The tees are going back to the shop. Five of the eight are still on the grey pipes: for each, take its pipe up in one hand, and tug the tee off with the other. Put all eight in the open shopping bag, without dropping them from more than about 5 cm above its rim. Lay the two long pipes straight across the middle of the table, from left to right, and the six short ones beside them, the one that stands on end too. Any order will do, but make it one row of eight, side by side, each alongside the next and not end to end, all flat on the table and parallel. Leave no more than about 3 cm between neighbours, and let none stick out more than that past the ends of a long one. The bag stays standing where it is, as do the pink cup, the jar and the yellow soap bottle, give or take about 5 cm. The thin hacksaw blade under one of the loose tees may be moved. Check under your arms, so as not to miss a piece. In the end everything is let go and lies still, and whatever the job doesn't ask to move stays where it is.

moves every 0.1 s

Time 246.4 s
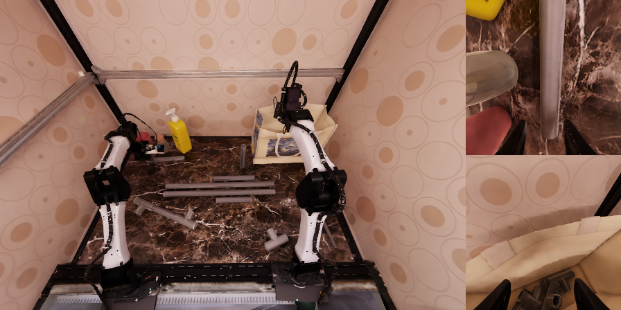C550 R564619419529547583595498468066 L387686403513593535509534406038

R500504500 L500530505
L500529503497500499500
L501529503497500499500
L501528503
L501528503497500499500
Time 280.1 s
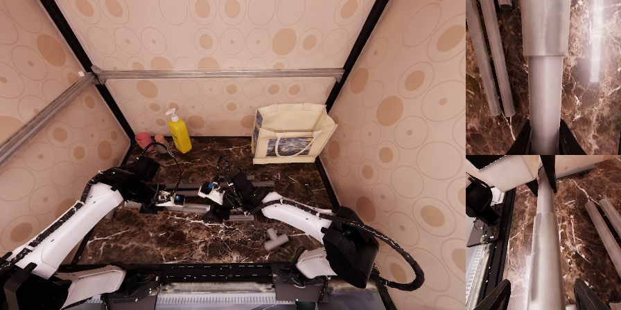C550 R472659315415553494507523597066 L436660319522597512492514401026

R493506505501501499460
R494506505500501498460
R495505504500501498460
R496504503500501499469
R496504503500501499469
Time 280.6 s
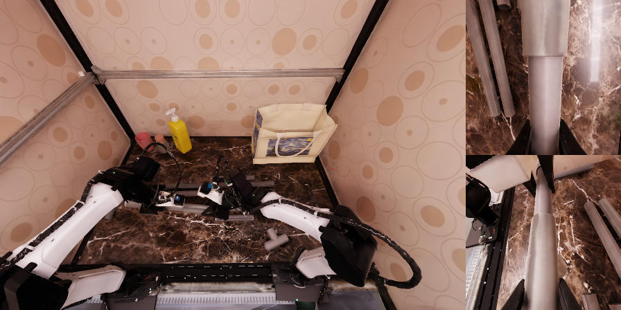C550 R471660316415553494508522597032 L436660319522597512492514401026

R496504503500501499469
R503505502500501498490
R510506501500501497490
R524510500499502496490 L502499500
R536514498498502495490
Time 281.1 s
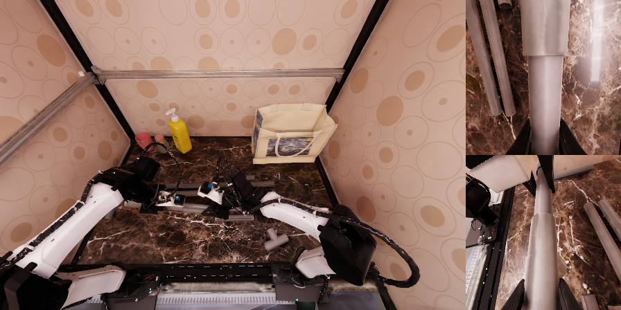C550 R472660317415552495507522597032 L437660320522597513492515402026

R548519496496502494490
R554524494495502492490 L496500497
R558528493493502490490 L489501496499499504490
R561532490492503488490 L481504494498498508490
R554530488492502489490 L486503493498500506490
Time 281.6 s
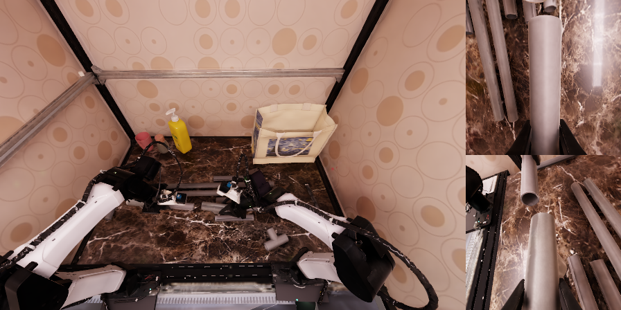C550 R488664319417556498514524596032 L438660321526596514493516402026

R541519484495498493490 L492501496499501503490
R532511484497496497490 L497500498
R521506485498496499490
R518505484497496500490
R516504485497496500490
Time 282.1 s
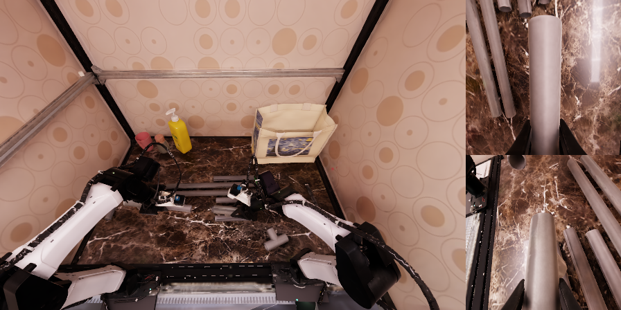C550 R500670318421562497517526595032 L436660319522597512491515401026

R516503487497497500490
R514503487497497500490
R512502486497497501490
R512502486497497501490
R512502486497497501490
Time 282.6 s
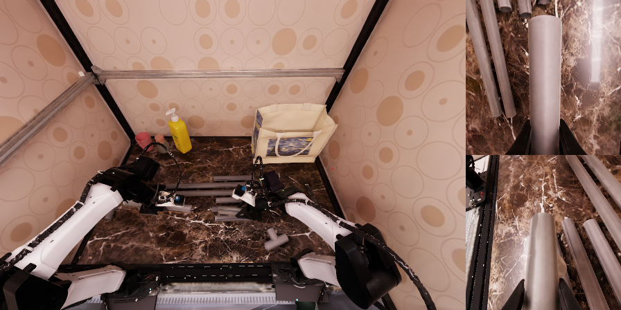C550 R504671318422563497517526595032 L436660319523597512491515401026

R511501486497497501490
R508500487497497502490
R506499487497497502490
R504499487497498502490
R503499488497498502490
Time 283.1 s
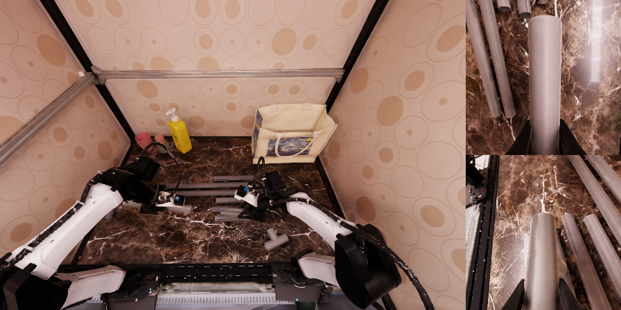C550 R506672318423563496516526595032 L436660319522597512491514401026

R502499488497498502490
R502499489498498502490
R502499490498499502490
R501498494
R500499497
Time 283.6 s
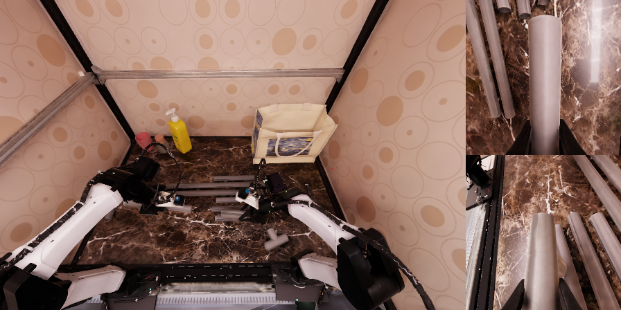C550 R507671315422562494515528595032 L436660319523597512491514401026

hold
hold
hold
R505491504501503499490 L503501503500491501490
R511481507501505499490 L507501506499483501490
R516469513503509499490 L508502509498476501490
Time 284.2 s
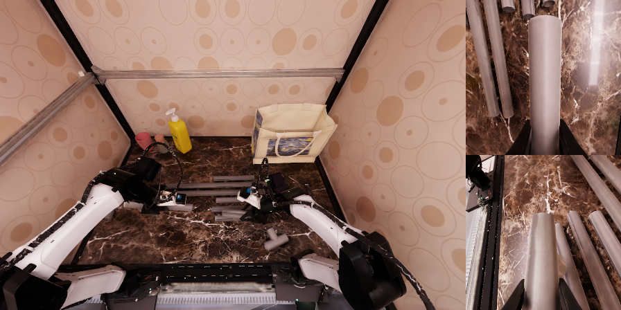C550 R509669315421562496518529594032 L438660319523597513498513401026

R518460518504510499490 L509503511498472501490
R519459520504511499490 L508504514498469501490
R521462520503512498490 L508502515499467501490
R522466520502512498490 L508501516500467501490
R522467521502512498490 L508499517500466501490
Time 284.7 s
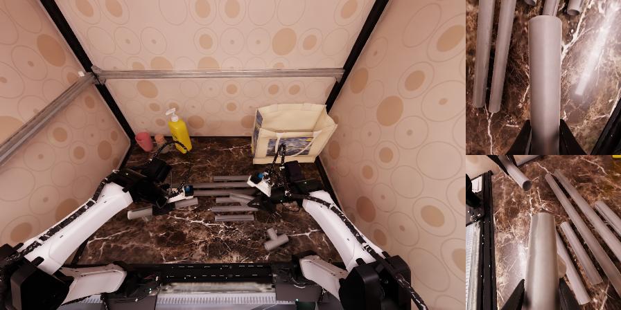C550 R516654324421560511532524592032 L442663321518597514531508405026

R522467523502512498490 L508498519501466501490
R522467524503512498490 L509497520501466501490
R522467526502512497490 L509498519501467501490
R523469527501512497490 L509498518501467501490
R523471529501512497490 L508498518502466500490
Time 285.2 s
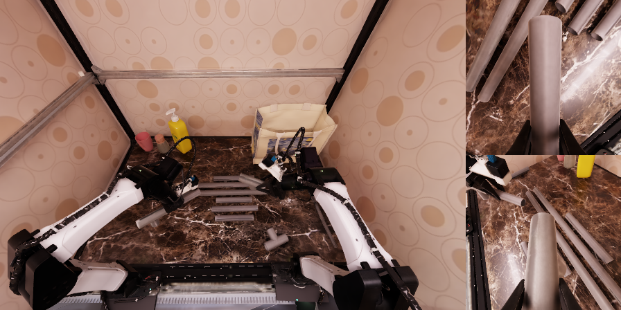C550 R524639334424559526544518588032 L446664324511598516562506422026

R524473529500512497490 L508498518502466500490
R524474529500512497490 L508498518502466500490
R524473530501511497490 L509498518502467500490
R524473530501511497490 L509498517502467500490
R524473531501511497490 L508498517502467501490
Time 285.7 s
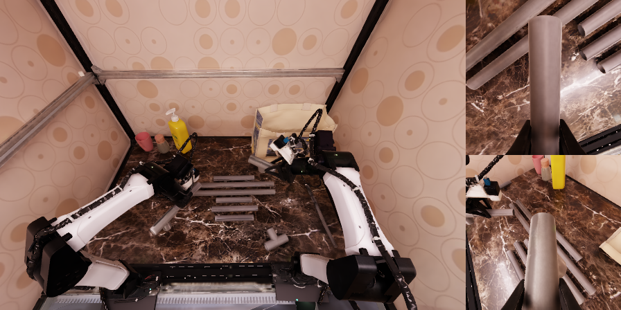C550 R533627345428558538555515582032 L451664328507598518586503449026

R524474531501512498490 L508499516502467501490
R525475531501512498490 L507500515502467501490
R525475532501512497490 L506500514502467501490
R525475534501512497490 L505500514502467502490
R525476535501512497490 L505499514502467502490
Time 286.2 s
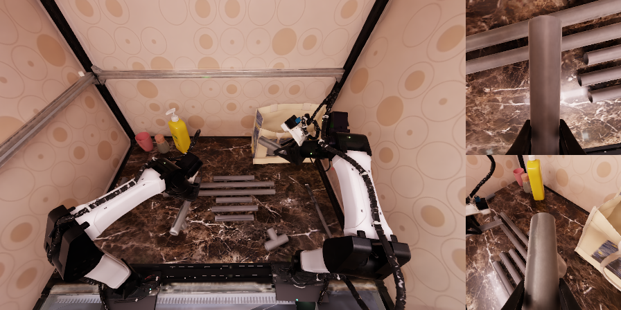C550 R541615357433556549565511576032 L456665332503598519599501484026

R526478535500512497490 L505500513502467502490
R527479536500512497490 L504501512501467502490
R527481537501513497490 L504501512502467502490
R527484538501513498490 L504501512502467502490
R527485539501514498490 L504501511502467503490
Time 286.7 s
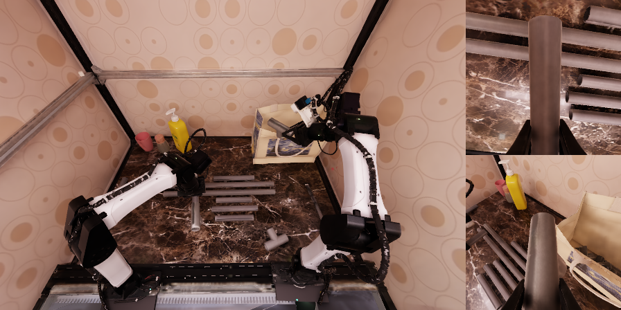C550 R549606370440555558573508568032 L461666336498598518598498520026

R528487543501514497490 L504501511502468503490
R528490544501515497490 L504502511502468503490
R527496546501514497490 L503502510502468504490
R526502547501515497490 L502502510502468504490
R523510548502514497490 L502503510502468504490
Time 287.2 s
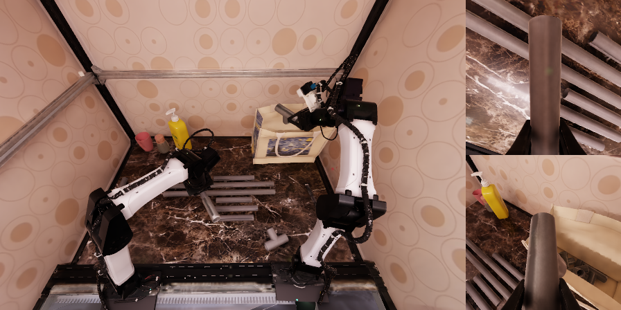C550 R556603385448554566581506559032 L466666340494598517584496554026

R520516549503513497490 L501503509502468504490
R517518551505512496490 L501503509502468505490
R516521553506511496490 L501503508502468505490
R512517542505509497490 L498503505501476506490
R511515540505508497490 L496503504501478506490
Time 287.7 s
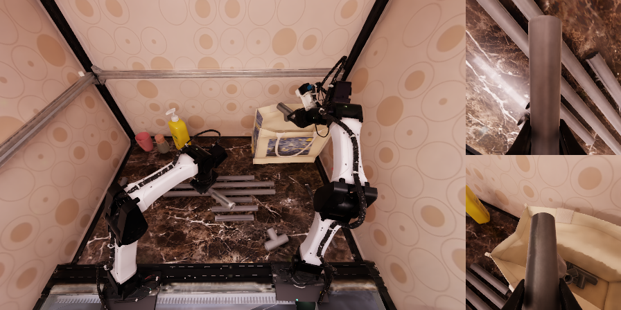C550 R560610398455555571586504551032 L470667343491599515563494577026

R510511537505507497490 L495503503501480506490
R510511537506507496490 L496503504501481506490
R508509531505506497490 L495503503501485507490
R507506525505506497490 L494504502501487507490
R506506521505505497490 L494503502501488507490
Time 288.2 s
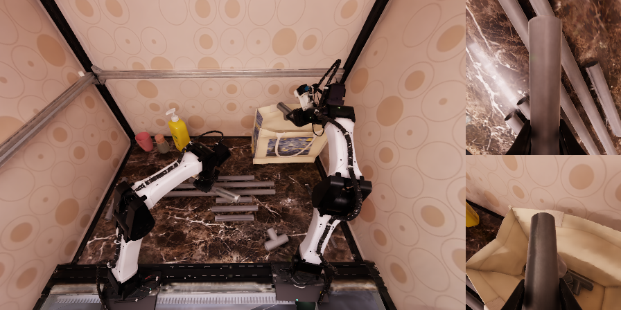C550 R562615405459554574588502548032 L472667345489599513545493589026

R505510520504505497490 L494503502501489507490
R505511519504504497490 L494503503501491507490
R505508518504504497490 L494504502500492507490
R505505518505504497490 L493504501500492507490
R505505517505504497490 L494503502500492507490
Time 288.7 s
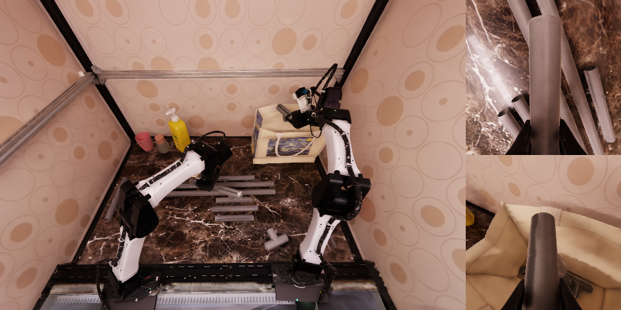C550 R563620408460554574588501547032 L473668346488599512536493593026

R504506517504504498490 L493503501500493507490
R504503515504504498490 L493503501500495507490
R503499514504504498490 L491504499500497508490
R503500512503504498490 L491504499500498508490
R503500512503504498490 L492504500500499508490
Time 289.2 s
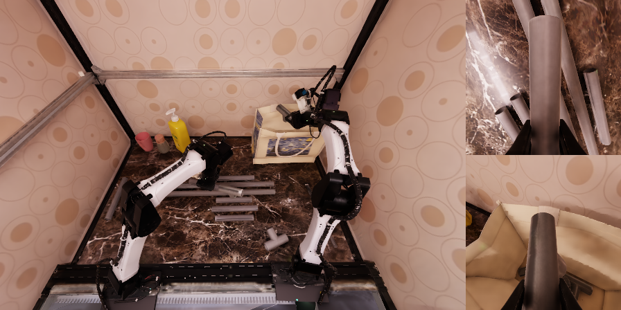C550 R563621409460553575588500547032 L473668346487598512532493595026

R503500511503504498490 L492504500500499507490
R503500511503504498490 L493503500500499506490
R503501510502503498490 L494501500500500504490
R503501507 L496499500
R503502505
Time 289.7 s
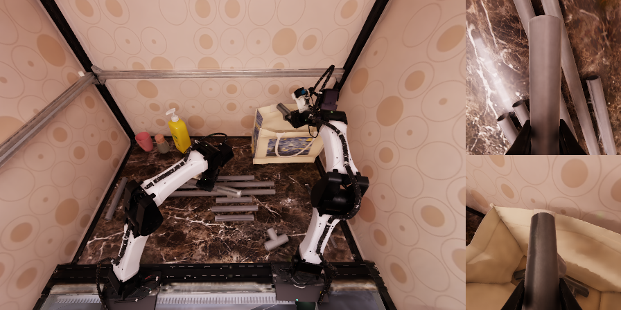C550 R563621411463552577590498545032 L471668346481598511531495595026

R502500503
R500497501
R499495500
R499495500
R499496499
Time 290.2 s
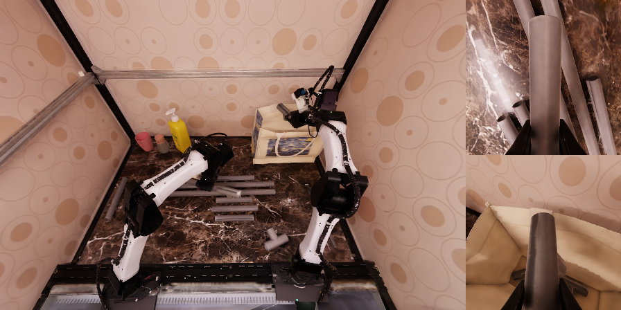C550 R564622412464552577590497544032 L471668346481598511531495595026

R499497499
hold
hold
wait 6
R499499499500500500535
R499499499500500500535
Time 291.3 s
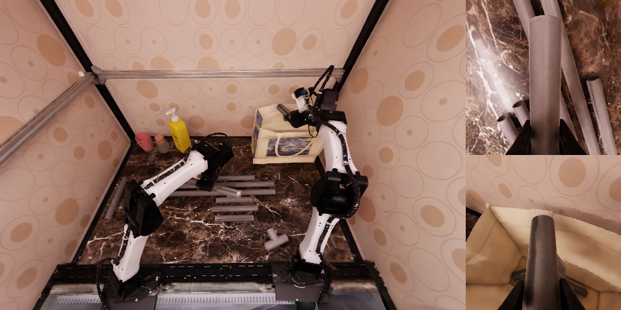C550 R564621412464552577590497544050 L471668346481598511532495595026

R500499499500500500530
hold
hold
hold
hold
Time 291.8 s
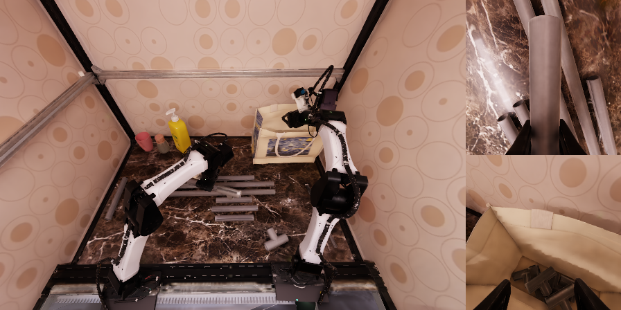C550 R564621412464552577590497544066 L471668346481598511532495595026

R500493491
R499486483500500498500
R494482471499499497500
R489479460499497495500
R485482455499496494500
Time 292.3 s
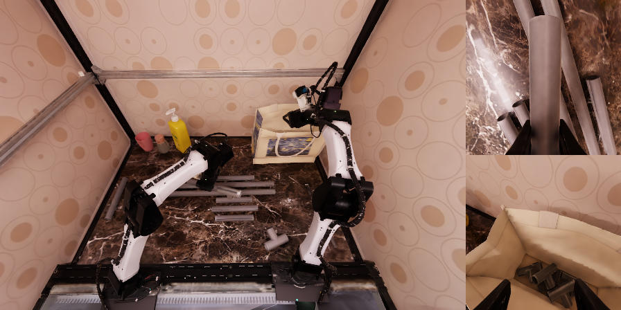C550 R562615405463552577589495545066 L471668346481598511532495595026

R483488455498495493500
R481496457497494492500
R481503459496494492500
R480512460496494492500
R478516461496494492500
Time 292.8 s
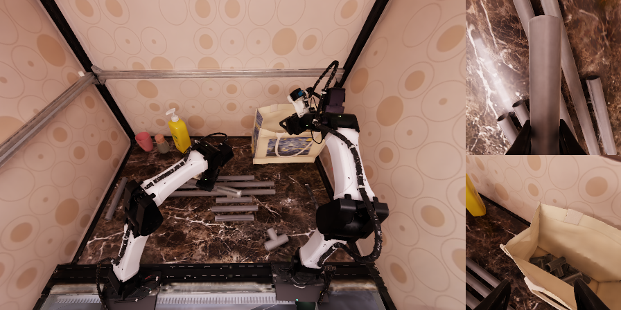C550 R553610389460554574584488553066 L471668346481598511532495595026

R478519462497493491500
R478519465498493491500
R479522466498493491500
R480524468499493491500
R480525470500493491500
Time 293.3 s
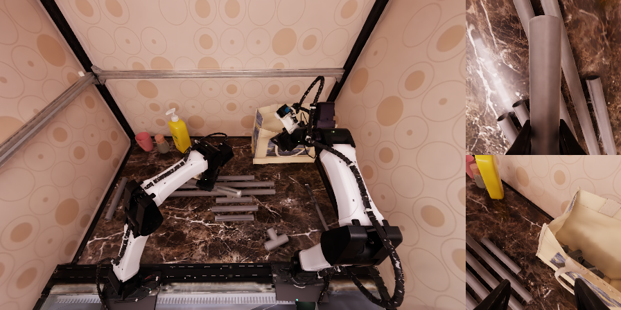C550 R542617373457560568576483563066 L471668346481598511532495595026

R481525472500493491500
R482525473501493491500
R483525474501493490500
R484527474501493490500
R484528474501493490500
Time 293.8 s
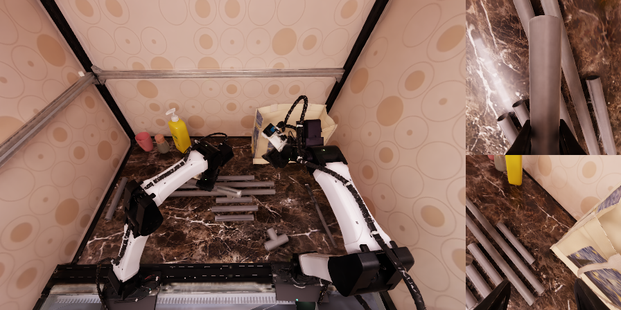C550 R534625362455563563567478571066 L471668346481598511532495595026

R485530474501493491500
R485531475501493491500
R485530476501493491500
R484530476502492491500
R484530476502492490500
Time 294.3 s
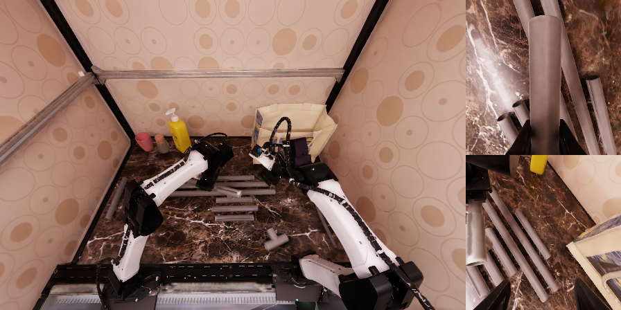C550 R525637349453568556553471580066 L471668346481598511532495595026

R485530476502492490500
R484529476502492490500
R484530477501491491500
R485528478501492491500
R488525481501493492500
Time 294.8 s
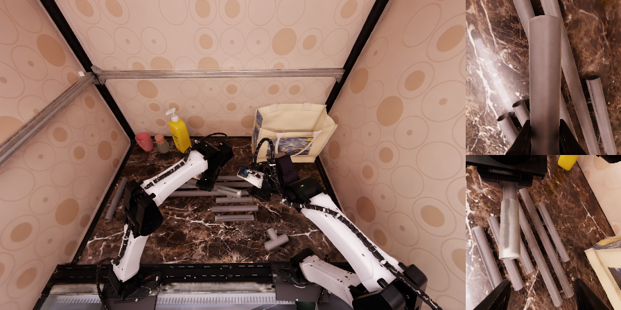C550 R516646337451572549538467586066 L471668346481598511532495595026

R491521484502495493500
R497515491502498494500
R499513493501499495500
R499513494501499495500
R498514492500499495500
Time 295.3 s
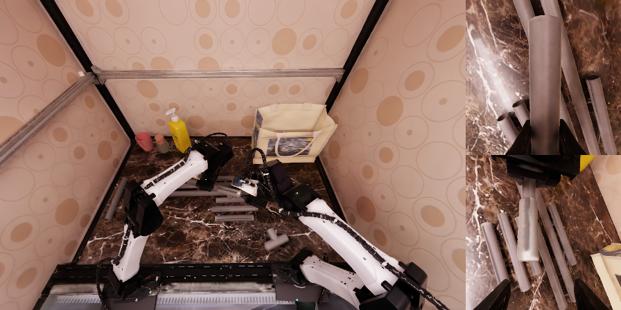C550 R513650333451573548531464588066 L471668346481598511532495595026

R499514492500499496500
R500513494500499496500
R500512494500500496500
R499512494500500496500
R499512494500500496500
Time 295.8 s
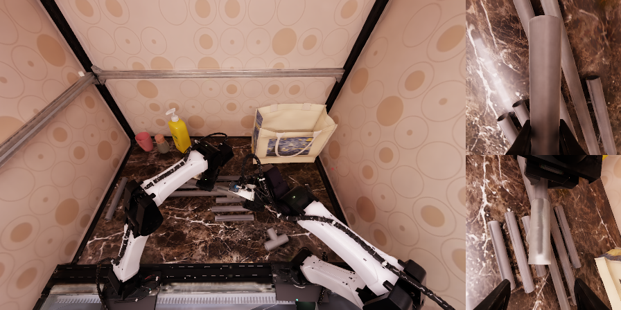C550 R510652330451574546527462589066 L471668346481598511532495595026

R502511496499501497500
R504509499
R505508500
R505508500
R505508500
R505508500
R504507499
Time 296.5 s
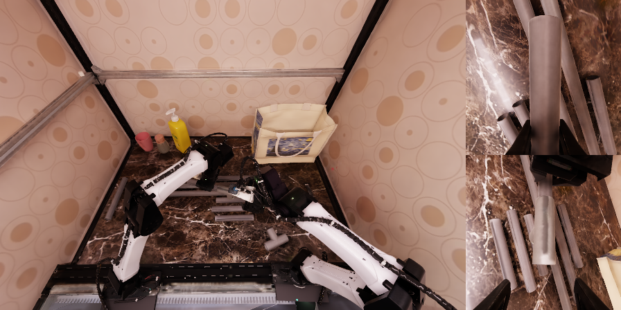C550 R510654329453576545525462589066 L471668346481598511532495595026

R503505500
R501502500
hold
hold
hold
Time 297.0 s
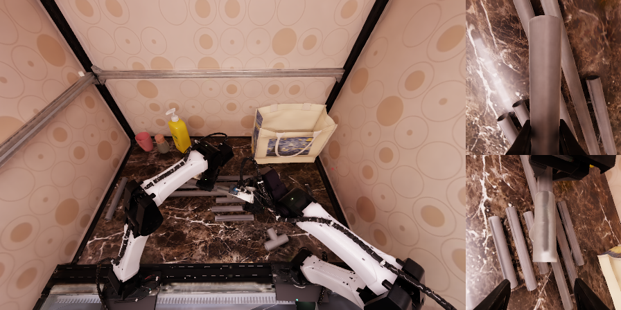C550 R511655329454576546526462589066 L471668346481598511532495595026

R495505505
R489510510
R485518514
R482523517
R483521515500499501500
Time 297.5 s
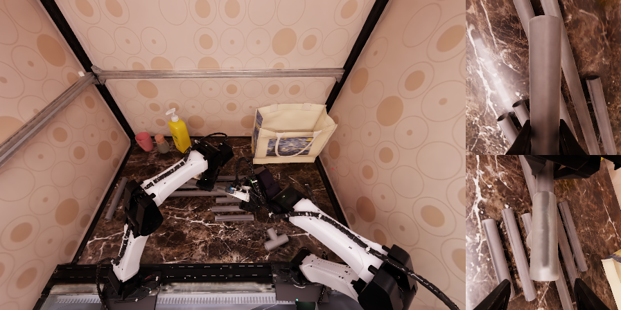C550 R508659332454577545526463589066 L471668346481598511532495595026

R485516514
R487510511
R489508509
R491507506
R493507504
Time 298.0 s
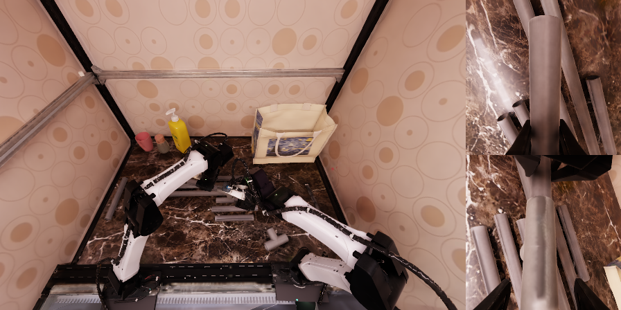C550 R504664336453575546527462589066 L471668346481598511532495595026

R494506502500499500460
R495505501500499500460
R496505500499499499460
R497504501499499499469
R498504501499499499470
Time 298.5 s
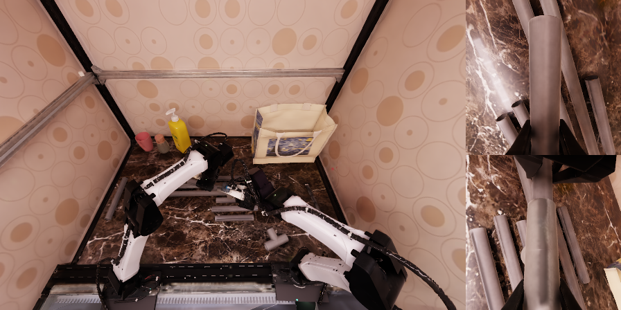C550 R503664336453575547527462588032 L471668346481598512531495595026

R498504501499499499470
R505505499
R512505496498500498490 L501501498
R525507492498500497490 L502501498
R537509489497501496490 L502501498
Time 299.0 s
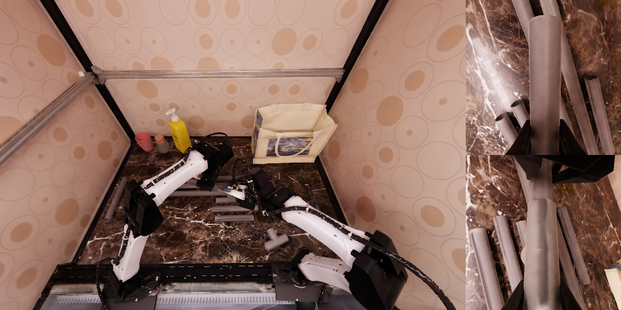C550 R505664336451574546527462589032 L472668346483598512531494595026

R548512486497501494490 L499500498
R553514485496502493490 L494500498
R556516484495503491490 L485500500498500505490
R560517483495504490490 L477499501498499509490
R563519482494504488490 L468500502498499513490
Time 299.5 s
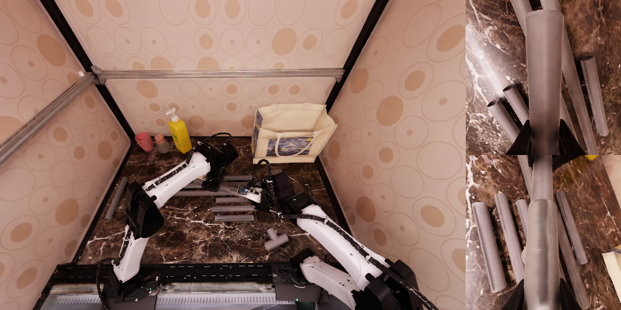C550 R521665334453574547529462588032 L476668345488598513532492594026

R560520482494504488490 L472500499498499511490
R546516479494499492490 L492501500500500504490
R539512477495496495490 L505502501
R534509478496495497490 L509502501
R527508479496494498490 L509502501
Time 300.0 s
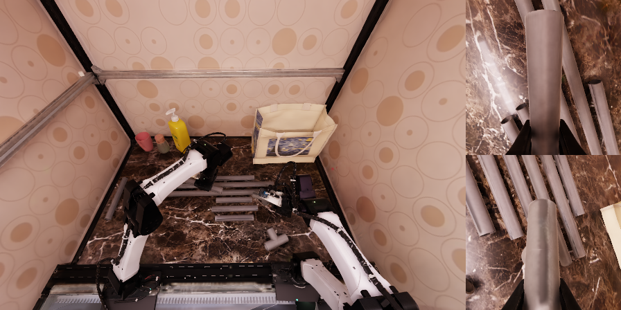C550 R542670331466581548533462587032 L469668345479597510532497595026

R519507480496493499490 L508502501502499498490
R508505483497493500490 L507502502502499498490
R505504484497493501490 L504502502
R504503485497494502490 L502502502
R507503486497496502490
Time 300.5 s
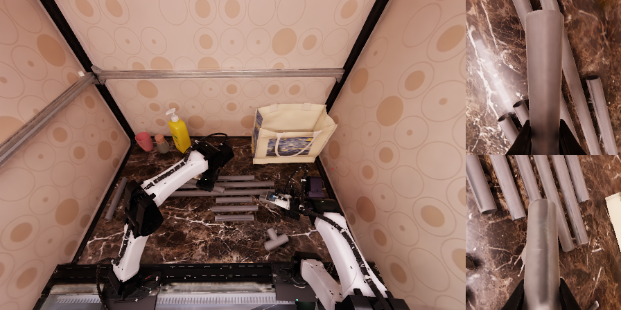C550 R549672329467583546530463588032 L471668346481597512532495595026

R505502487498496502490
R503502488498496502490
R502502488498496502490
R502502489497497502490
R501502489497497503490
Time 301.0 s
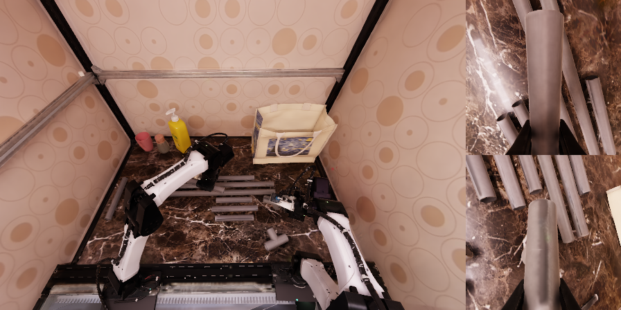C550 R553672328468583545529463588032 L471668346481597512532495595026

R499501490497497503490
R496500491498497503490
R494499491498497503490
R494499492498497504490
R494499492498497504490
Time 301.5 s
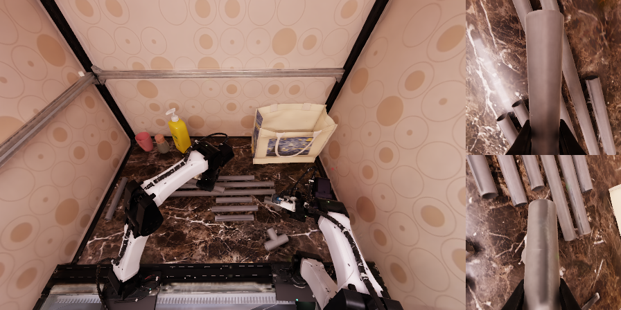C550 R554673327468584544528464589032 L471668346481597512532495595026

R494499492498498504490
R495499494499498503490
R497499496
R498498498
hold
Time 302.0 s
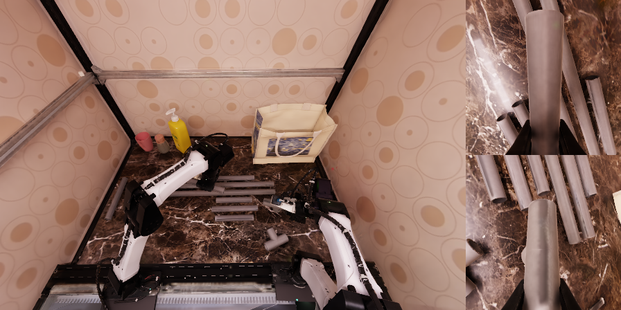C550 R553672325464583542527466590032 L471668346481597512532495595026

hold
hold
hold
R496489495496504505490 L503501496499508500490
R491479489492508510490 L507502492499516500490
R486466485489511516490 L510503489499524500490
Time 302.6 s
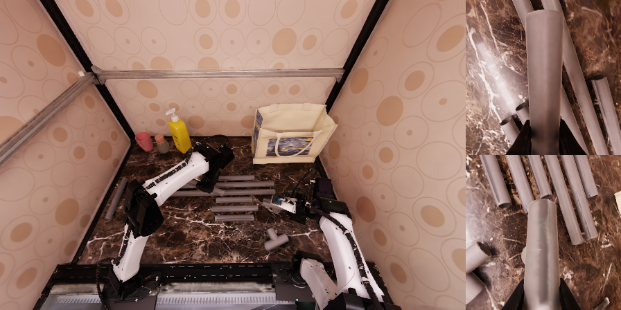C550 R551669324462583541531470590032 L471672344479597510538499592026

R483460483488514519490 L515498489501528498490
R481460480485515521490 L517489491503530496490
R481462478483516522490 L518483494505530494490
R481461478482516522490 L517482494505530494490
R481460478481517523490 L517485494504530495490
